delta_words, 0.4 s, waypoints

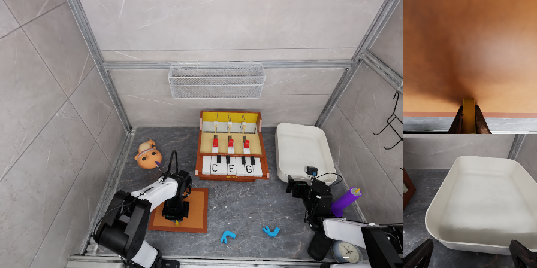R 422 779 439, 15 35 92, 99 -5 -14, 94. L -121 851 292, -2 98 -20, 100 1 -6, 12. Camera 877, -2 73 68, 100 2 0

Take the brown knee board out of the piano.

R left 11 up 1 near 4 tipaway 1 close 40 L left 2 up 1 near 6 tipnear 1 open 24
